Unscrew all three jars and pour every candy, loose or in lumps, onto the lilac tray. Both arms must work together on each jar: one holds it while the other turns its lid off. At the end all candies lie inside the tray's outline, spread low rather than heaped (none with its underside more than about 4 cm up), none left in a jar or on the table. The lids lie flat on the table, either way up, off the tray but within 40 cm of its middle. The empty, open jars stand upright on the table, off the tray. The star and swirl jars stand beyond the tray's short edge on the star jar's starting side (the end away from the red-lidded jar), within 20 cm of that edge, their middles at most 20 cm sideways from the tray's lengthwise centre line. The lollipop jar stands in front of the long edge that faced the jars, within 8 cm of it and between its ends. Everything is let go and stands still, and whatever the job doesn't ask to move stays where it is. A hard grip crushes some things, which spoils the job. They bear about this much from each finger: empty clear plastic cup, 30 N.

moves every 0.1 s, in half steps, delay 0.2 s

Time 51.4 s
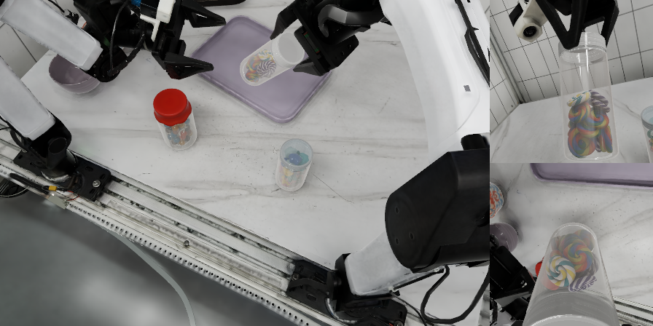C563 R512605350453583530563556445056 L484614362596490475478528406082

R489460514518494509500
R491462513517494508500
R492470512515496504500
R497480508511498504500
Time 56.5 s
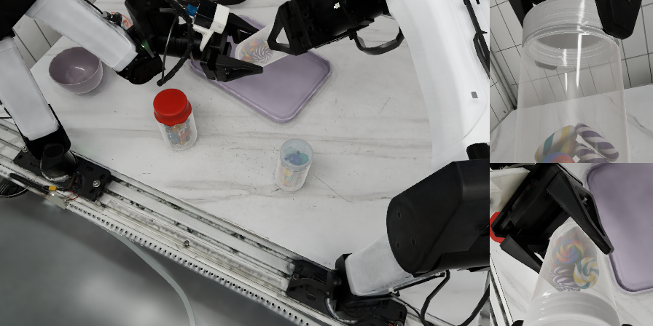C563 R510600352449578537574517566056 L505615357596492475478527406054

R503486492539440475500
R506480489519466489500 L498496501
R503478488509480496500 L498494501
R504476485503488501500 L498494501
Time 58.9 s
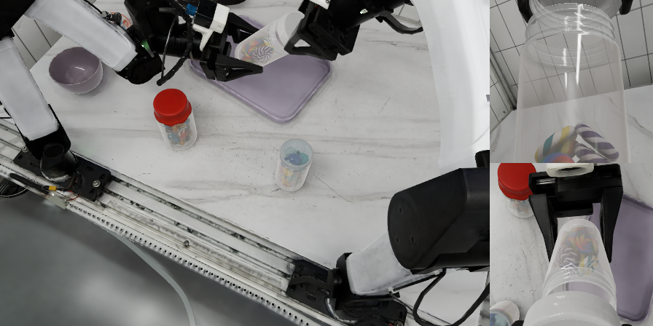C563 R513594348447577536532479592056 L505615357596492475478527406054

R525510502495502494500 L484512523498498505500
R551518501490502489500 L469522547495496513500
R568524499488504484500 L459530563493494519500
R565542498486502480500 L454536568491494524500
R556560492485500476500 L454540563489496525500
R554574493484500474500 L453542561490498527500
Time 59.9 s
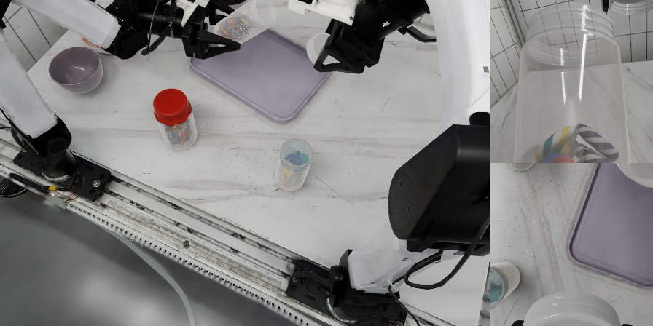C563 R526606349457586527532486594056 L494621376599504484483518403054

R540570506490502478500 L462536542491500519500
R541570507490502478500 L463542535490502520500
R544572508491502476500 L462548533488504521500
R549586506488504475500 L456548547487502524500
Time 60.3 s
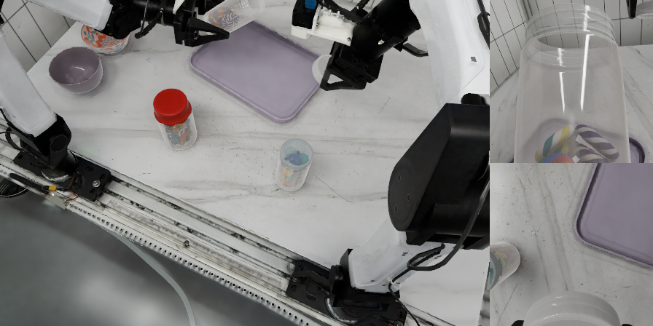C563 R530617349465591521532491594056 L489623385598512487486515402054

R542572505490504478500 L463546535487502519500
R543570507490504478500 L462556528483504521500
R544572508491502476500 L461560525480504523500
R547584507487502473500 L454558539480502523500
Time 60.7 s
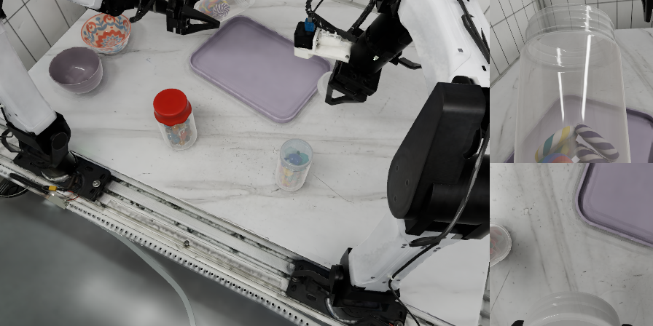C563 R535628349472595515532494595056 L483626395597520491488513402054

R541570503487502477500 L461548525482504519500
R541570503490502478500 L461556520483504521500
R541574503489502476500 L459564521480504524500
R543588498486502475500 L454572534480500529500
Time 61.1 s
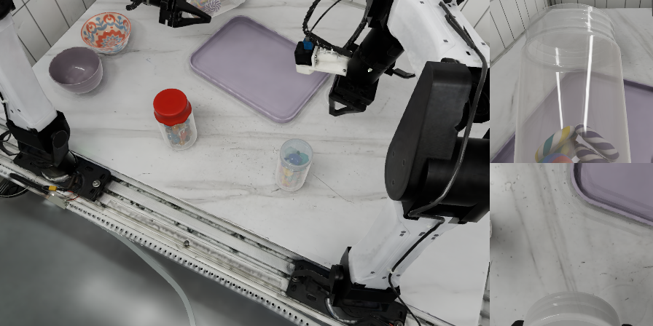C563 R539639351481598510532496595056 L478630403595529492489509401054

R537572498488502479500 L460564523482500524500
R530572497490502478500 L466574503485500529500
R527572501492502477500 L473586490485502534500
R523576498490502478500 L479588492487502535500
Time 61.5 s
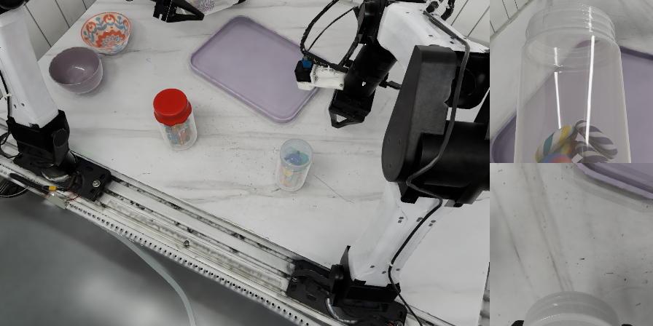C563 R543651351488599505533499595056 L473636411592539493490505401054

R520576495491502480500 L482600491490502540500
R514566496492502484500 L484608485491502548500
R508542498496500486500 L489588481491504537500
R508532498498502490500 L493576479494504540500
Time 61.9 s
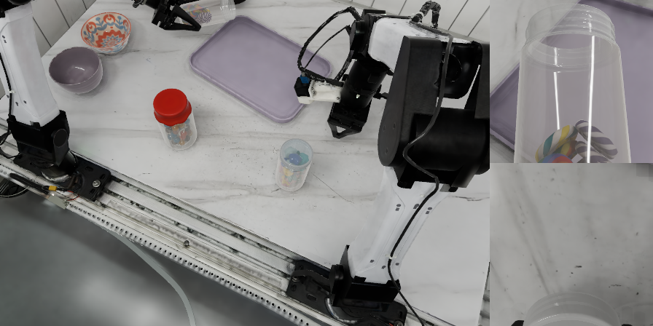C563 R546662351495600501533501594056 L470647413584554495492503400054

R506528495498502492500 L489568481499504545500
R505524491497502493500 L492550482505502548500
R506518489495500494500 L493536481508502549500
R507510490495500494526 L489522481507502548500
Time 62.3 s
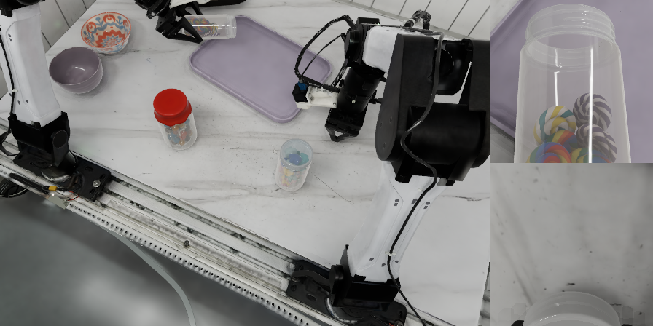C563 R546667352497600502533500594056 L470656413570572498490506401054

R506508489495500494526 L486506484508502545500
R505506487494500492515 L483492488508502540500
R505504487494500492500 L482488484506504537500
R505476487494500492500 L481484482506504537500
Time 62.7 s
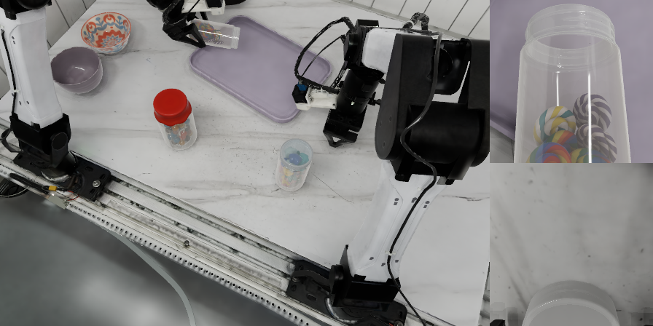C563 R546667353497600502533499594080 L471658412555584503487511401054

R503446488493502494500 L480484481505504535500
R503444488496502495500 L482488480502504528500
R504424494 L480488481501504526500
R501416488 L480490481500504524500
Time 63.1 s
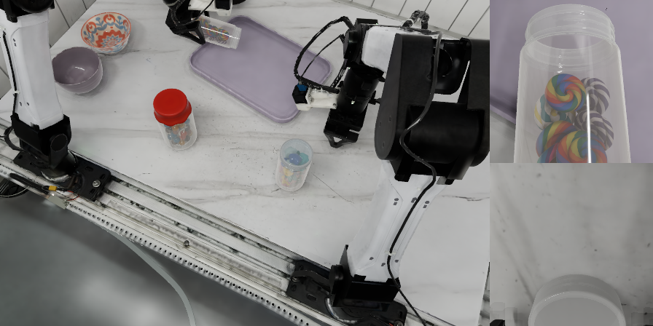C563 R546666352498600500533501594081 L471655413542591508484516403054

R502410490 L484488481501506522500
R502422490 L486490480499506518500
R502446486 L486488480501506522500
R501468482 L487484482504506527500
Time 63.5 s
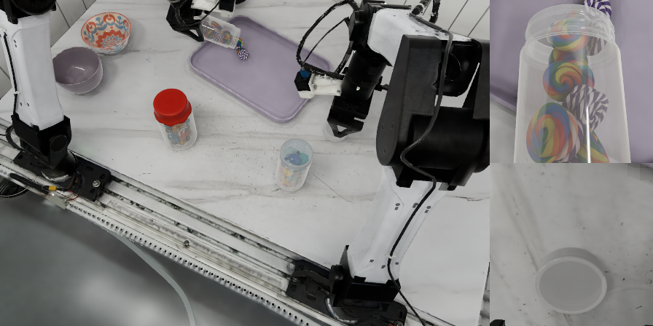C563 R546655353498600501533499594081 L471654413532594512482519403054

R501476484 L489480481506508532500
R502476490 L486482480506508537500
R503476492 L479488479505506540500
R501476493 L472496478503506540500
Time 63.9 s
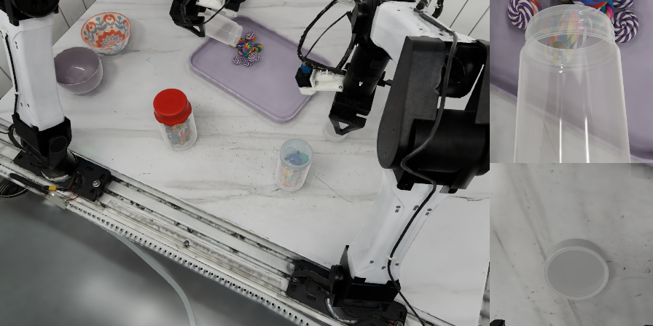C563 R546654352498600499533501594081 L472650414525595518478524405054

R503478497 L469508477499504536500
R502482499 L470512479496504535500
R501490502 L473512480494506536500
L477512480494506536500
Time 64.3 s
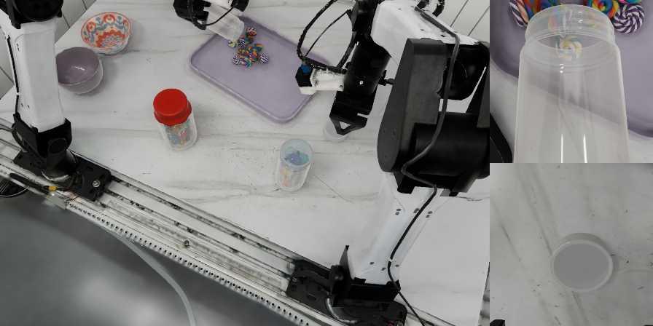C563 R547652351499600499534501594081 L473645414514596525473529408054

L478518477494508536500
L473528475490506531500
L471532476488504526500
L473532480486502522500
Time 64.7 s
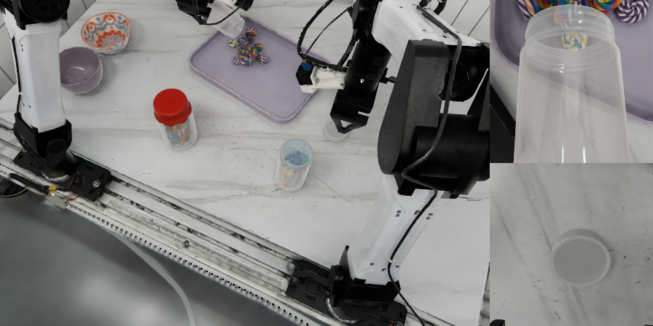C563 R547651351500600500534500594081 L474641414507595530469530410054

L476532480487502519500
L478530481488504517500
L479532479488504517500
L483528482489504514500
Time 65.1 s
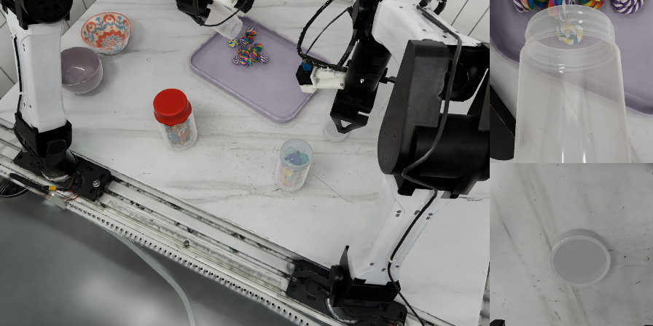C563 R547651351500600500534500594081 L472641414503595529468529410054

L486520484492502510500
L493512490494502505500
L497504495
hold
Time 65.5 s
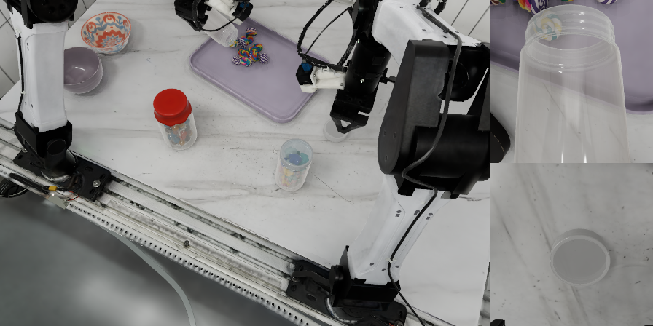C563 R547651351500600500534500594081 L471645412498597525466523409054

hold
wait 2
R491482500504500514500 L508478488495502485500
R479460499510500526500 L513458476491504471500
R470438496514502540500 L517436461487508458500
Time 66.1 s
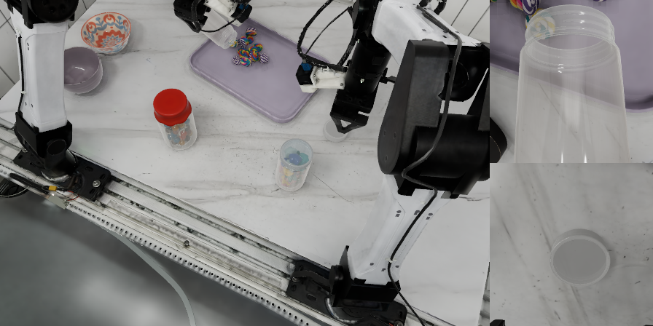C563 R547651351500600500534500594081 L470645411498597524465522409054

R465420492518502549500 L523412454486508447500
R461410492522502552500 L527404448486508441500
R455412488521500554500 L533412443485508439500
R447418485519498555500 L537430432483510440500
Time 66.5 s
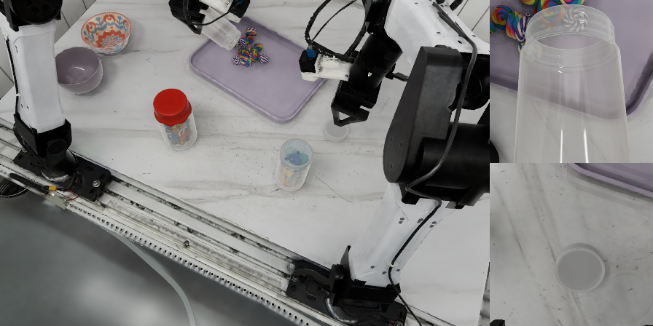C563 R543643352484599507536499593081 L472639405513598516465520408054

R444420484520498557500 L541436428482510438500
R441418483520498557500 L544434429484510437500
R441416481522500558500 L547428430483508435500
R439418478521500559500 L549424431484506432500
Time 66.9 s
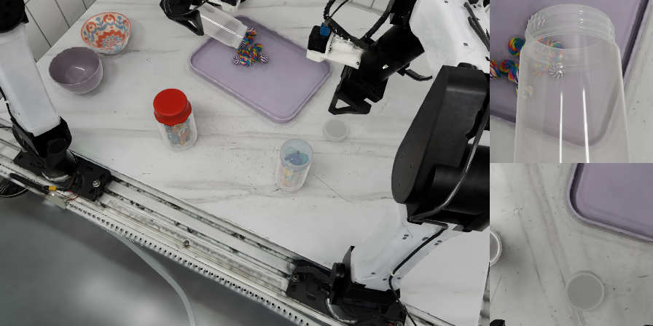C563 R537632351462591517538498593081 L476632394537593506466519408054

R441422477519500560500 L549424431483506431500
R442424479519500560500 L550432428481506431500
R442424480519500560500 L554434426483508431500
R443420482520502561500 L555440424483508431500
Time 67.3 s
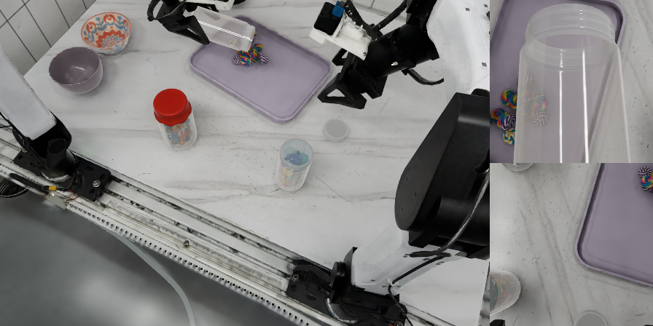C563 R530620349442577527538497592081 L480627383560580496468519407054

R445416486521502561500 L557440418483510431500
R447416489523504560500 L558436420485510430500
R450422492522504556500 L554434431488508431500
R462436498519502546500 L544432453493506442500
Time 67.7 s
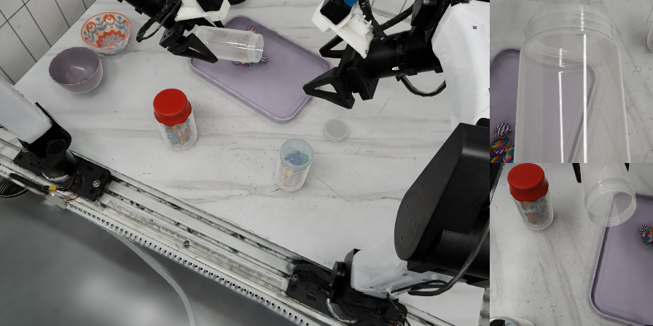C563 R522610346425557533540500592081 L485626370578561487471516406054

R469448505516500539500 L540430464495506447500
R470462507513498533500 L536430468497506451500
R472472506511498528500 L528438465497506455500
R476472505511498524500 L521442468499506459500
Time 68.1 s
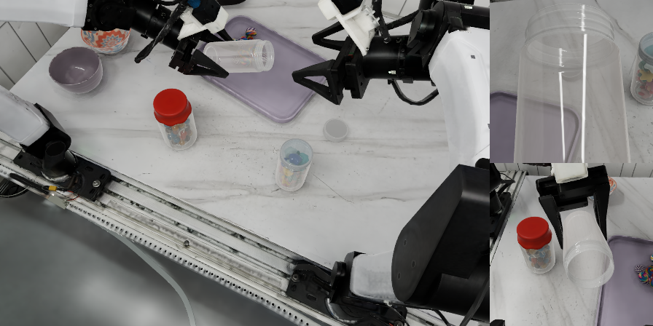C563 R517603345417539540543501590081 L490625361588543481473515405054

R482470504514498520500 L518440476500504462500
R487474501512498516500 L514442483503502468500
R485480500512498516500 L508446490503502474500
R481482502512498516500 L504450494506502480500
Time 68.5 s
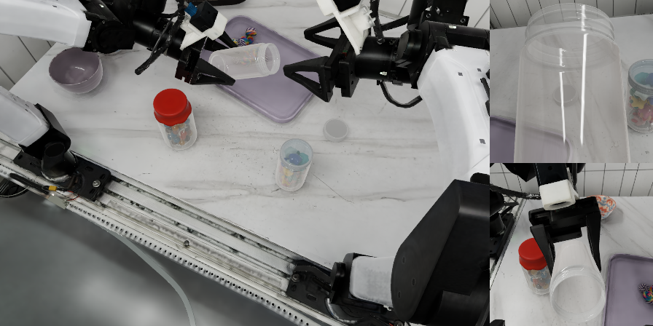C563 R514601346414530541544503590081 L493624357592532479473514405054

R479482503512496516500 L503456497505502482500
R480478505512496516500 L500460496506502484500
R486478504513498514500 L499464494505502487500
R491482500511498510500 L499470494504502489500
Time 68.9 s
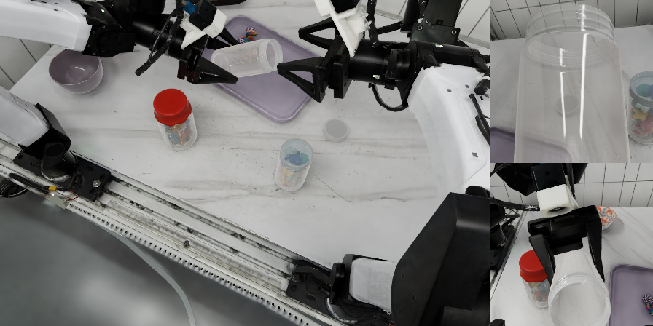C563 R512600347413524542544504590081 L494621356594527479474516405054

R495482498511496506500 L500482496503502492500
R497484497511496504500 L499494498
R496488495508496503500
R497490493508496503500
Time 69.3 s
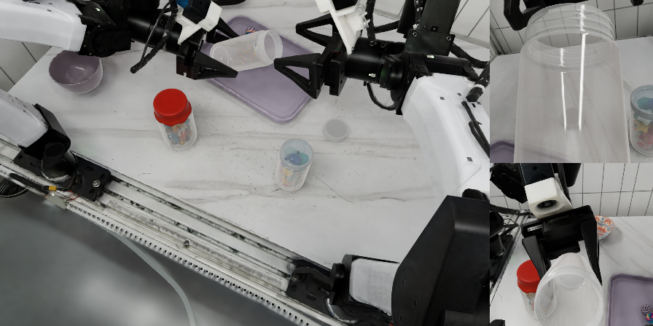C563 R511599348412520543545504589081 L494617356595522479474519405054

R497492493505496502500
R497496495
hold
hold
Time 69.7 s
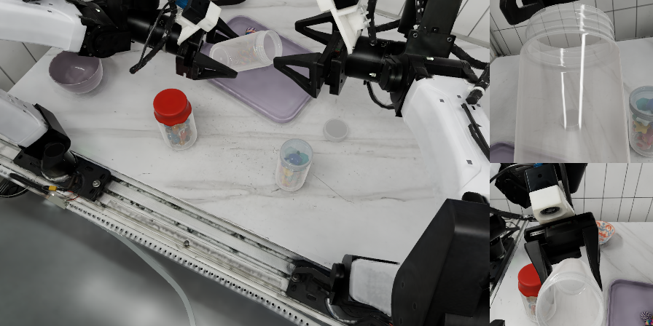C563 R511598348411518542543502590081 L494617355595522478474520405054

hold
hold
R480518509
R460532519 L501502502
R450540525
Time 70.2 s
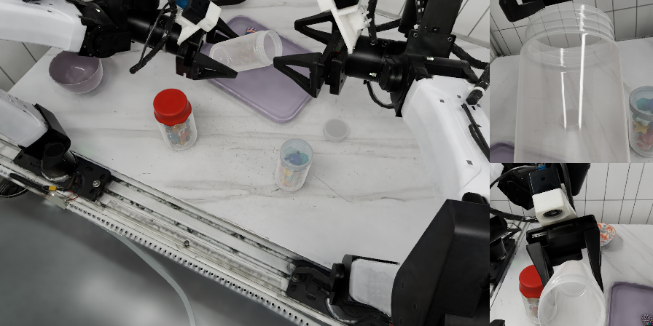C563 R510598347411517542543502590081 L494617355595522478474520405054

R458538537500508496500
R472532544500512496500
R476530540498512496500
R490522531498510496495
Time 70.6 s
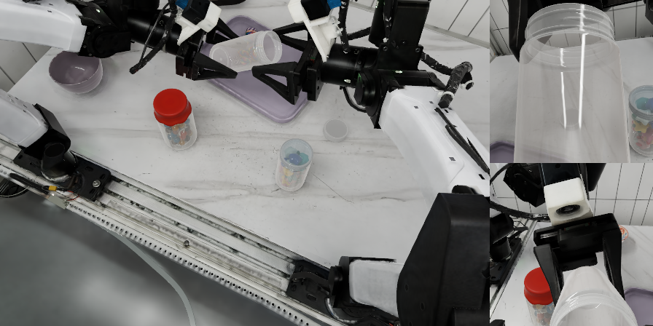C563 R502603348409517538539502592081 L494617355595522478474519405054

R502516528499510498495
R506510523499510498492
R507512519497508499492
R506514517497508497492
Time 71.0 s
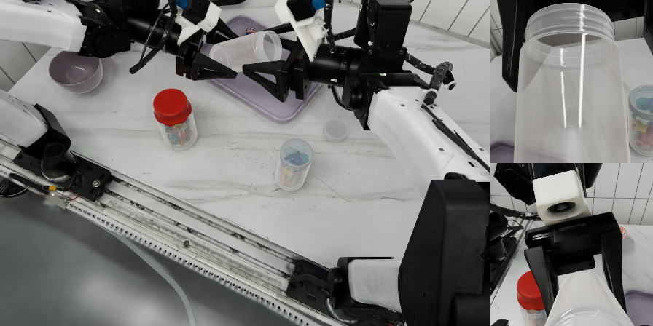C563 R499604350410518539540501592075 L494617355595522478474519405054

R505514515495508498492
R504514514495506498492
R504510509497504499492
R503504505500502500492
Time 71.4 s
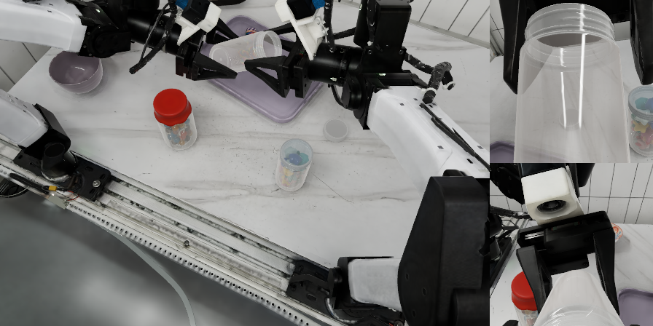C563 R499605351411518541542501591063 L494617355595522478474519405054

R501500502500502500492
R500498500500500500492
R500498500500500500495
R500498500500500500495
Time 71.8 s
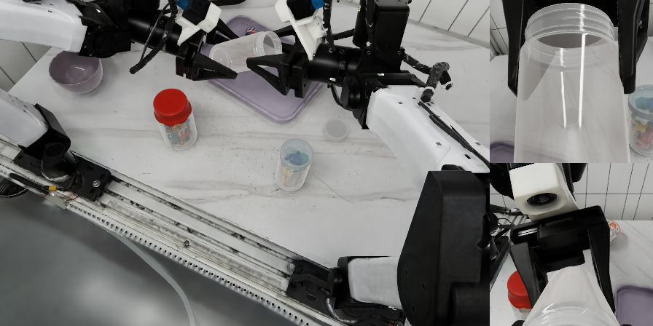C563 R499606352411519542543502590055 L494617355595522478474519405054

R500498500500500500506 L501498502500500500528
L499498503500500500528
R517494499496506495500 L488496503501500493523
R533490496489514490500 L478494504500502485508
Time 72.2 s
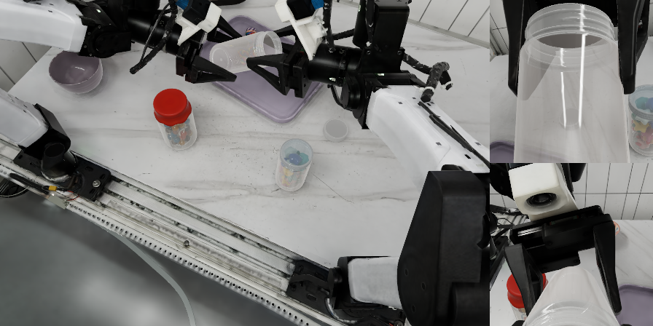C563 R500606352411519542543502590055 L494617355595522478474519405073

R556498503482520484500 L464492508500504476500
R577498508483526482500 L455492508497506470500
R568504508485520483500 L463486502500508471500
R565522507483518482500 L473484499500510471500
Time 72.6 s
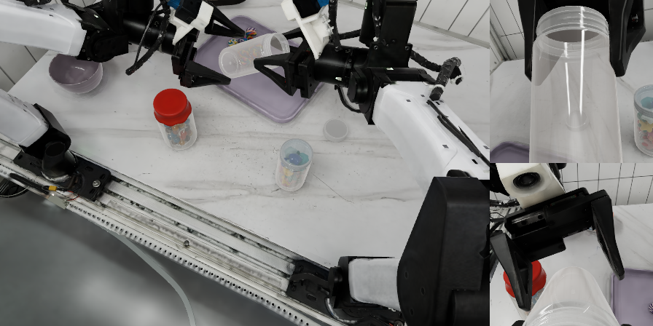C563 R504607353416526547550507586055 L491617358597516480477521405088

R567530511481518482500 L478484499501510473500
R575536518481518482500 L475490503500508476500
R578544521479520483500 L476490505501508478500
R575546520478518481500 L476490505501508478500
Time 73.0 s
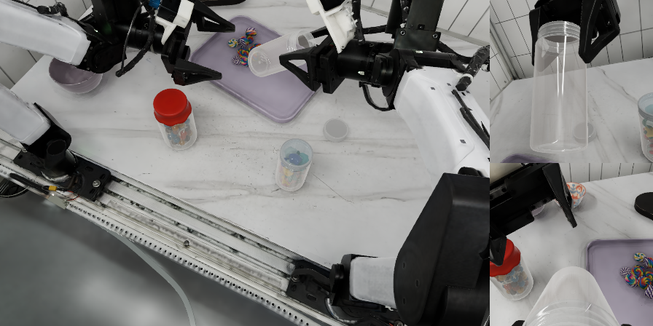C563 R516610356424537554561509579055 L488616360598504478478524406088

R575542520479518483500 L478492506499508478500
R578538521481518482500 L481494498500506485500
R580536520481520482500 L485490492500506491500
R577536519478518481500 L488488488502504495500
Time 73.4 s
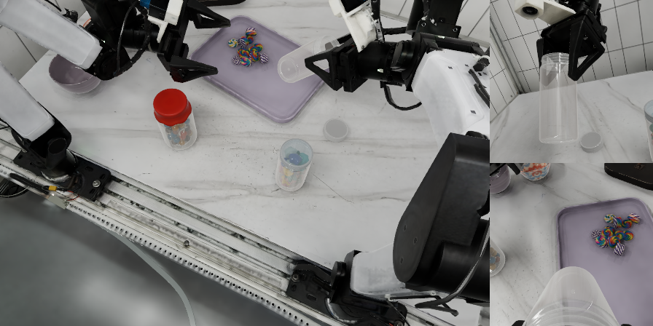C563 R528618361434549557571513570055 L486616363597494477479526406088

R579534518478518481500 L490498492
R582532519478518481500 L490502493
R582532515479520483500 L491504495
R584532514479520483500 L491506495
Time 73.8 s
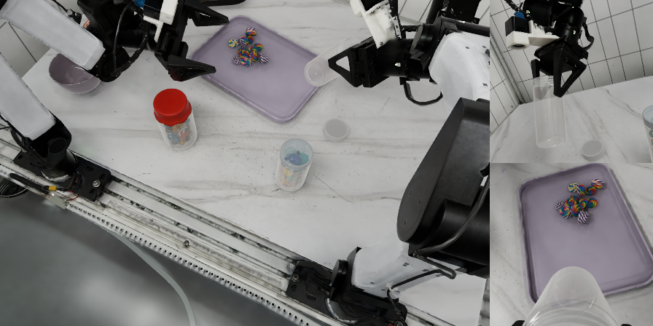C563 R541624365446560559579513559055 L485614362596491474478529407088

R584530514477520484500 L494502496
R585528516477518484500 L497500497
R586528515477520484500
R587530512476520482500
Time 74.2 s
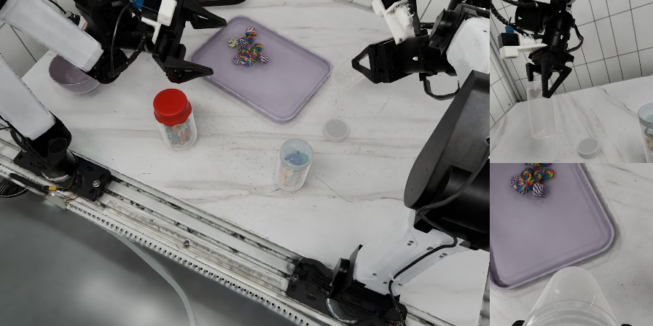C563 R554629369459570558587512548055 L484615362596491474477527407088

R584530510475520485500
R584534510475520483500
R581536509474522486500
R573536506474522486500
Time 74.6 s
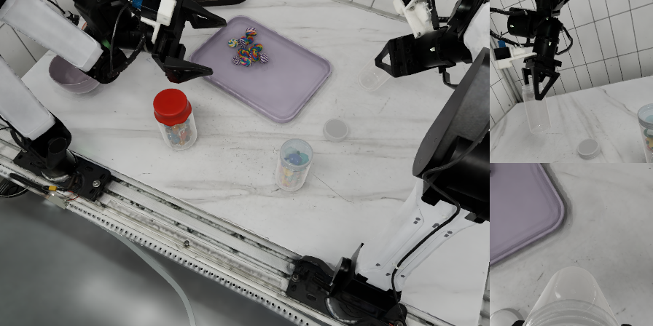C563 R568633374472579554593508537055 L484615361596491474477527407088

R549526497481516491500
R534528493481514493500
R526530490484514494500
R525534497484514494500
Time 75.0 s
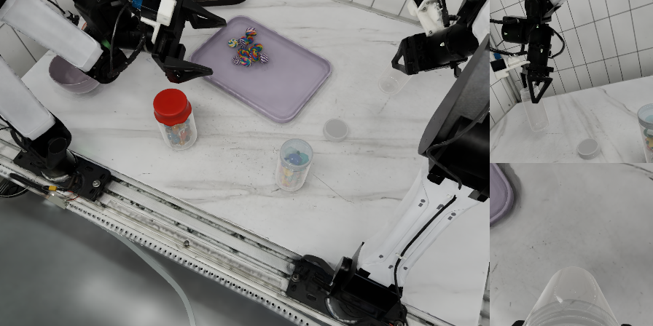C563 R578639376483586548596503528055 L484615361596491474477527407088

R523534498486514493500
R516520501489510496500
R512512501494506496500
R508510503
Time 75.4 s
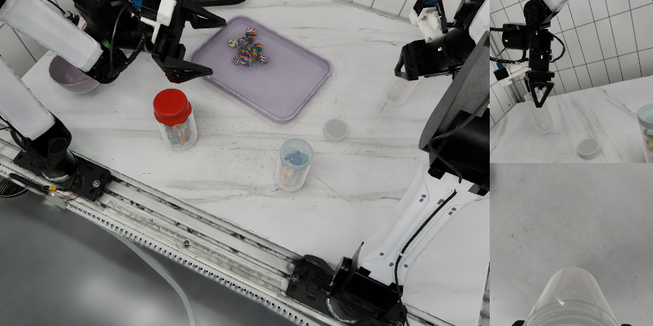C563 R581644375489590542598502521055 L484615361596491474477527407088

R505514502497502499500
R502518504
R500526500496502500500
R497528499
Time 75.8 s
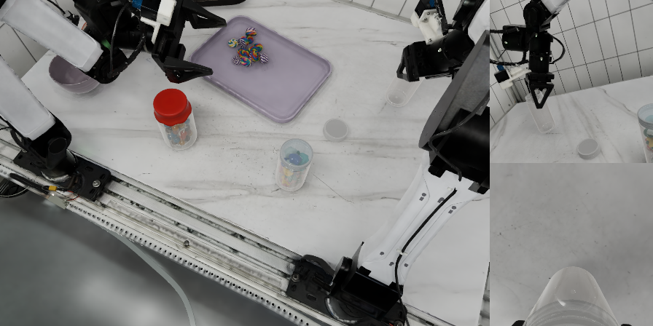C563 R583645375492591542598500518055 L484615361596491474477527407088

R497524497
R495520498
R493514499
R492514497
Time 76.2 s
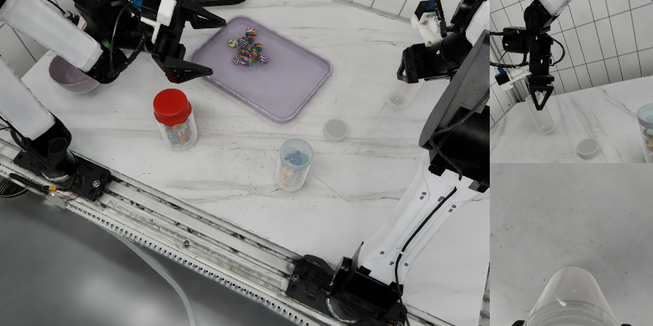C563 R584647375494591541599499517055 L484615361596491474477527406088

R492514497
R492512497
R494510496
R496506495
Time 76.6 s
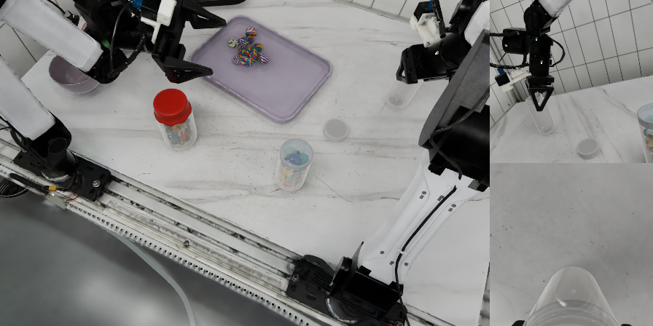C563 R584648376493591541599500517055 L484615361596491474477527406088

R497506497
R497506497
R497506497
R497506497
R497506497
R497506497
R497506497
R497506497
R497504497
R497502499498500501526
R500498500498500501526
R500494500500500500515
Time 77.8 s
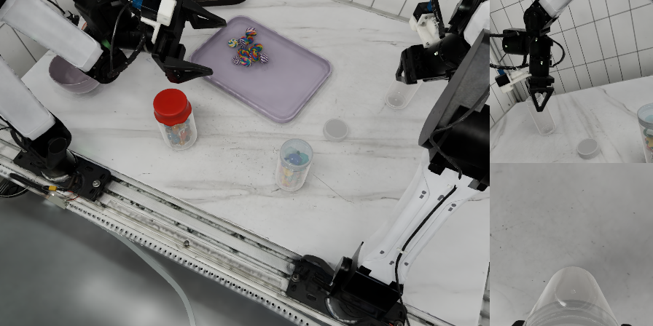C563 R583648376493591541599500517060 L484615361596491474477527406088

R506478504
R508432503507502497508
R506396499507502497508
R493364490506502495500
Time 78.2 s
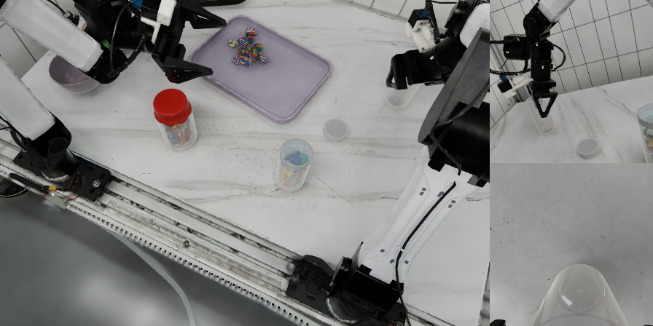C563 R582652374491593537598503517082 L484615361596491474477527406088

R481348478506502493500
R457370454499502494500
R444390442497504493500
R443410438496506491500
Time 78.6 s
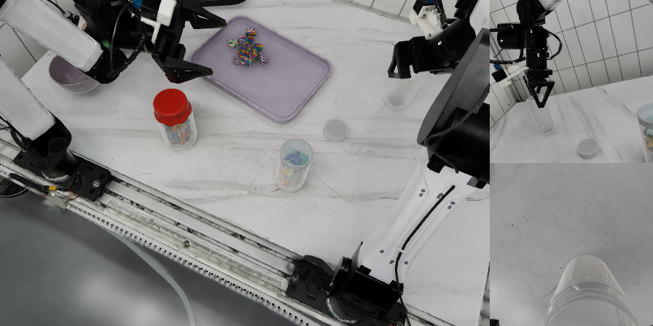C563 R580641373490593534598504518087 L484615361596491474477527406088

R443434434493508490500
R446450430493510490500
R449454433493512490500
R451454437495512489500
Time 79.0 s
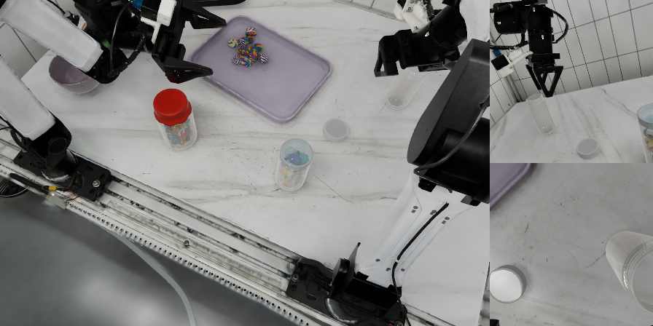C563 R568634365490595528598505519087 L484615361596491474477527406088

R451454441497512488500
R451460441497512488500
R450464439497512488500
R450468439497512488500
